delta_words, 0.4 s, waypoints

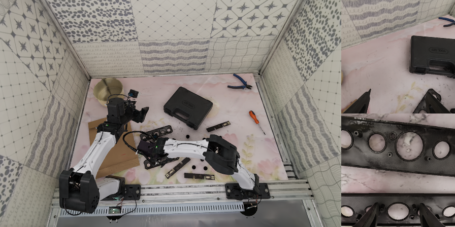R -70 958 297, -5 98 19, 95 -1 31, 55. L -167 774 500, 41 49 77, 88 -1 -47, 75. Camera 977, -2 86 51, 100 2 0

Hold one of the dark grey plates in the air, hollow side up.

R left 1 down 3 tipaway 0 close 4 L tipaway 0 open 1
